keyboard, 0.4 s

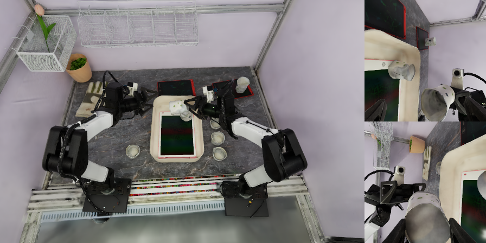R 45 719 498, -86 29 41, 34 94 5, 56. L -120 726 530, 82 33 47, 34 -94 7, 91. Camera 916, 2 87 50, 100 -2 0

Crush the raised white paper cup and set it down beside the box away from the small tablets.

R> f2 w6 k3 e3 j7 x11 L> d21 r6 s4 l7
